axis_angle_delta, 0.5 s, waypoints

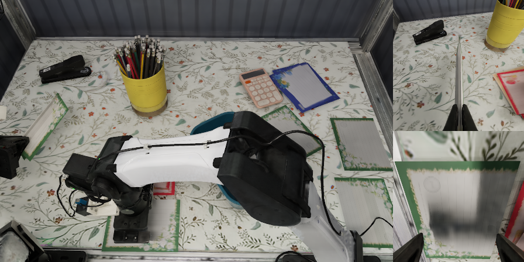R 104 99 34, 0 -1 -100, 100 2 0, 88. L 234 359 143, 83 -23 -50, -26 -97 1, 4. Camera -129 -41 704, 57 3 -82, 2 -100 -2

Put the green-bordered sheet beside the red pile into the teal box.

right position: 0.1 -0.3 -2.7; rotation: -0.96 0.29 0.05 1.5; gripper: 8.9
left position: 0.0 0.0 0.0; rotation: -0.41 0.90 0.16 0.1; gripper: 0.0
